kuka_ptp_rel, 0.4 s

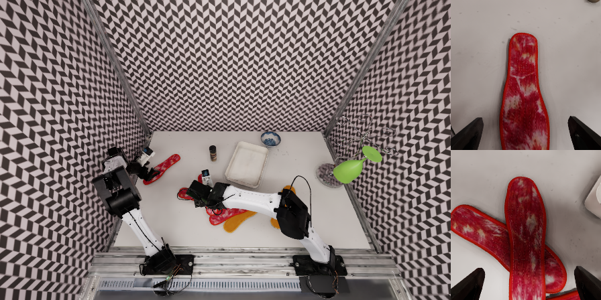R joints 68 128 107 -45 27 46, 272 150 82, 55 15 -82, 27 -96 0, 93. L joints 33 120 88 -44 41 69, 428 457 64, 51 -45 -73, -65 -76 2, 93. Camera -116 69 889, 63 1 -78, 0 -100 -1

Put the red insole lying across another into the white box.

R: PTP_REL {A1 -0.04, A2 -0.46, A3 -0.91, A4 0.72, A5 -0.31, A6 -0.26}
L: PTP_REL {A1 0.02, A2 0.20, A3 -0.08, A4 -0.01, A5 -0.03, A6 0.05}
